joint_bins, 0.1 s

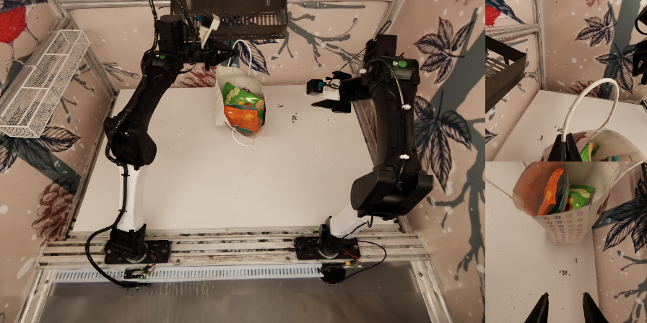R joints -9 88 105 -77 -39 -98, 342 -254 332, 46 57 -68, 84 -3 55, 33. L joints -17 134 141 -20 63 8, 518 -15 366, 16 -98 -11, -98 -17 7, 3. Camera -182 -43 855, 52 0 -85, -2 -100 -2

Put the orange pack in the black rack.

128 128 128 128 128 128 89 128 129 129 128 128 128 0
